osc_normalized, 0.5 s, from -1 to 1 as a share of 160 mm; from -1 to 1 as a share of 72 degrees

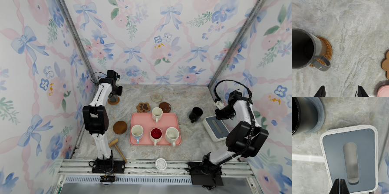R 292 -434 151, 13 0 -99, 12 -99 2, 4. L 485 297 182, 45 -5 -89, -12 -99 -1, 39. Camera -133 79 902, 63 0 -78, 1 -100 1

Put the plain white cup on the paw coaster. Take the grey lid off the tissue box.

[-0.027, -0.091, -0.013, -0.006, 0.014, 0.018, 0.94, -0.291, -0.780, -0.059, 0.010, 0.039, -0.212, 0.13]
